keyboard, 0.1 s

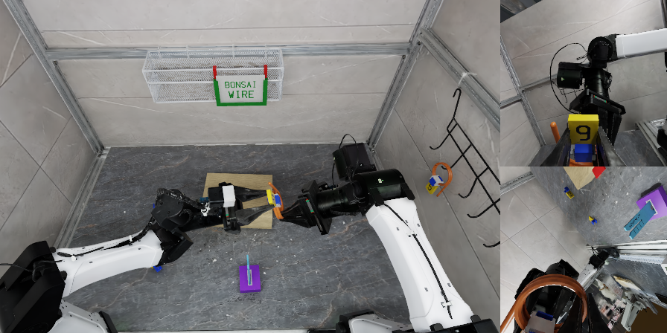R 72 565 340, -83 56 9, 41 70 -58, 8. L 28 500 337, 95 -29 6, 16 31 -94, 27. Camera 885, -1 76 65, 100 1 0

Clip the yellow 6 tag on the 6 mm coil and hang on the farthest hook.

R> x8 L> x27
